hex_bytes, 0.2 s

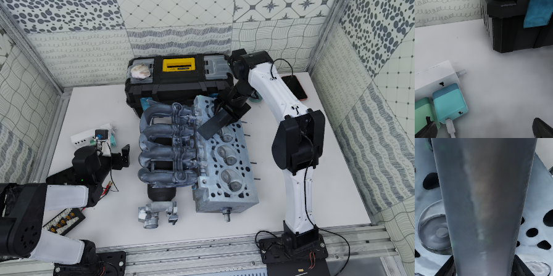R 43 673 500, -41 91 -7, 72 28 -64, 50. L -341 760 440, 4 43 90, 100 5 -7, 88. Camera 826, -1 85 53, 100 1 0

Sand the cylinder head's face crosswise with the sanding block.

7AD84D81980D7FD801EAE800800800800800800000
